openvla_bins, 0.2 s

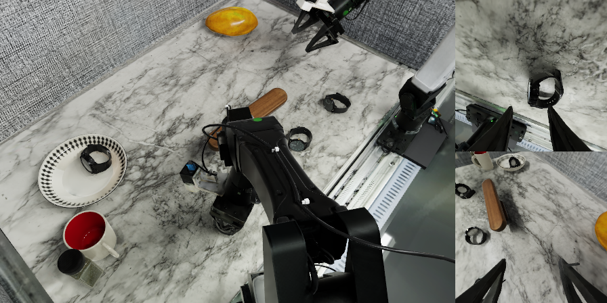R 200 -300 857, -72 57 40, -31 -78 54, 77. L 4 129 655, -20 62 76, 39 -66 64, 50. Camera 693, 0 -56 -83

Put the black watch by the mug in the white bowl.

128 128 128 128 128 128 212 126 137 136 128 128 128 139
